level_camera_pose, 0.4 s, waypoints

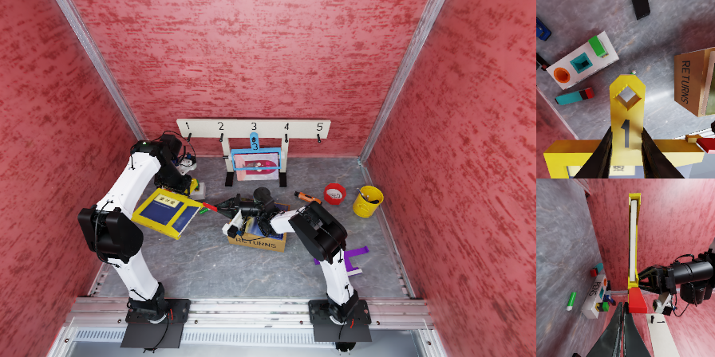R -186 702 431, -100 1 3, -1 -100 9, 0. L -316 680 490, 6 99 12, 93 -1 -37, 34. Camera 881, 0 77 63, 100 0 0
R454675358400501503499400509000 L421670373506599512593499463034

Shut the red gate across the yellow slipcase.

R447672351400499504501400507000 L421670373505599513593500464000
